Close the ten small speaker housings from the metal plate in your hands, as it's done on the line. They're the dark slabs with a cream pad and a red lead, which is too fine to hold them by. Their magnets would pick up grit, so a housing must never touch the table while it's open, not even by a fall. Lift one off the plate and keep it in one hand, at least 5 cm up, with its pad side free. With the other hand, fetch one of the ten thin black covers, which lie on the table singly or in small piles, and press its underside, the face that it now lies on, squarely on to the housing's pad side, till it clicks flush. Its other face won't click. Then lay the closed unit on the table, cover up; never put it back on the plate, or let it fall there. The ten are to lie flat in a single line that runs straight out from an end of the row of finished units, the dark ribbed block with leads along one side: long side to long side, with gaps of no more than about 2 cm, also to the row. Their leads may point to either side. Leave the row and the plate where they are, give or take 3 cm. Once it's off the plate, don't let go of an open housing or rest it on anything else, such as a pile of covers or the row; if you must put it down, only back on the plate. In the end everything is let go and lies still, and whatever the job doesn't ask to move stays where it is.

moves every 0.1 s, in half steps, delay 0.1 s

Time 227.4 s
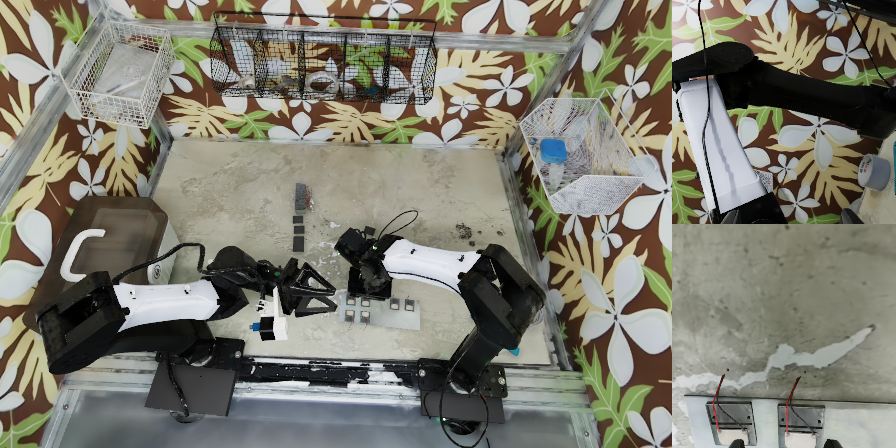C558 R525726334495600503599505490034 L507662309592483466507596471043

R510516494494496494500
R508508496496496496500
R506502496
R504502496
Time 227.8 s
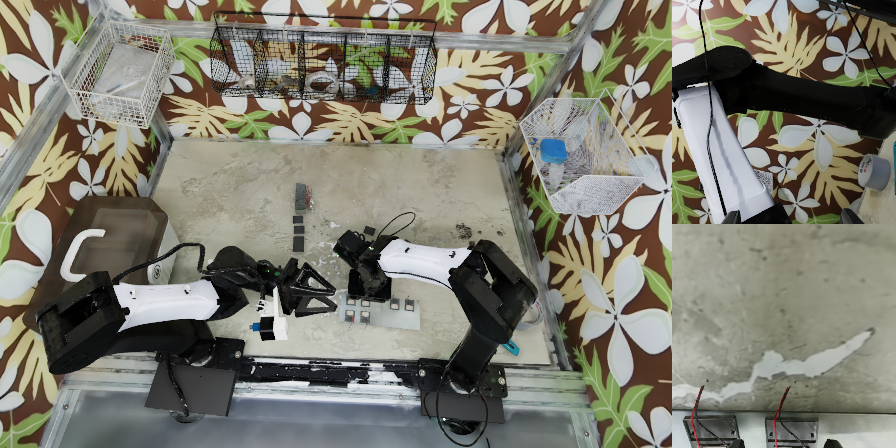C558 R525728334498600501599502490034 L507662309592483466507596471043

R504502496
R506502496
R506502496
R504502496
R504502496
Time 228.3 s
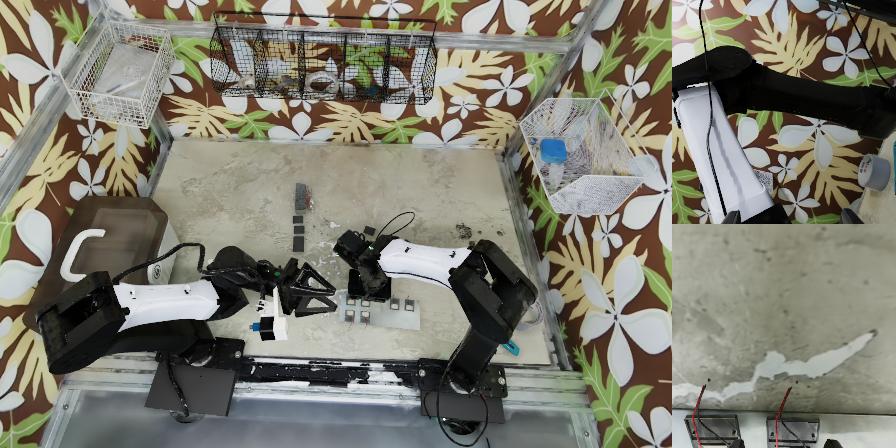C558 R525728334498600501600502491034 L507662309592483466507596471043

R504502496
R504500496
R504500498
hold
